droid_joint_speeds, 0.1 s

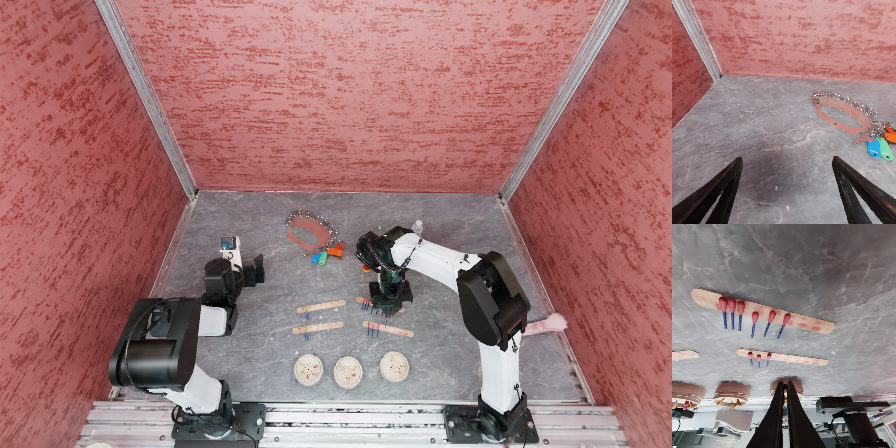R joints 37 117 87 -73 -7 34, 248 -92 61, -24 -5 -97, 4 -100 4, 4. L joints 2 90 21 47 3 -4, 388 308 98, 93 -2 -37, 0 -100 7, 92. Camera -124 56 882, 63 -1 -77, 1 -100 1

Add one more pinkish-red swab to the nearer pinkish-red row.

[0.00, 0.05, -0.18, 0.23, 0.00, 0.01, 1.00, 0.00, 0.00, 0.00, 0.00, 0.00, 0.00, 0.00]
